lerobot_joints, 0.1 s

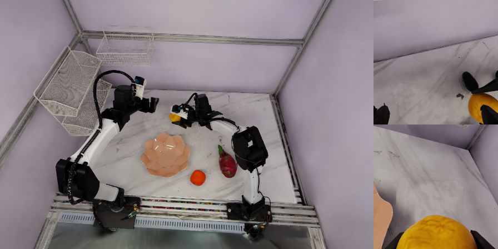R joints 30 116 84 -2 -38 -44, 416 67 158, 25 86 -45, 94 -10 33, 66. L joints -12 80 71 -20 9 1, 423 190 287, 81 -34 -47, -34 -94 7, 93. Camera -182 -20 975, 56 2 -83, 5 -100 1
{"right_j1.pos": 30.1, "right_j2.pos": 116.0, "right_j3.pos": 84.1, "right_j4.pos": -2.1, "right_j5.pos": -38.2, "right_j6.pos": -44.4, "right_grip.pos": 71, "left_j1.pos": -11.8, "left_j2.pos": 79.8, "left_j3.pos": 71.3, "left_j4.pos": -19.5, "left_j5.pos": 9.4, "left_j6.pos": 0.5, "left_grip.pos": 100}

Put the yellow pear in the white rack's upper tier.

{"right_j1.pos": 28.1, "right_j2.pos": 111.6, "right_j3.pos": 79.4, "right_j4.pos": 18.0, "right_j5.pos": -48.1, "right_j6.pos": -59.4, "right_grip.pos": 65, "left_j1.pos": -16.1, "left_j2.pos": 85.9, "left_j3.pos": 89.0, "left_j4.pos": -40.2, "left_j5.pos": 19.1, "left_j6.pos": -0.9, "left_grip.pos": 100}
